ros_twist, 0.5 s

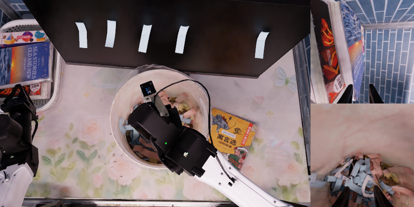R 305 5 245, 56 19 -81, 37 -93 3, 36. L 386 424 177, 92 27 -28, 28 3 96, 23. Camera 154 -1 938, 25 1 -97, 1 -100 0

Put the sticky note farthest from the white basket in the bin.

right_twist: {linear: {x: 0.054, y: -0.200, z: 0.146}, angular: {x: 0.08, y: -0.44, z: -0.35}}
right_gripper: {position: 0.041}
left_twist: {linear: {x: 0.000, y: 0.000, z: 0.000}, angular: {x: 0.00, y: 0.00, z: 0.00}}
left_gripper: {position: 0.024}
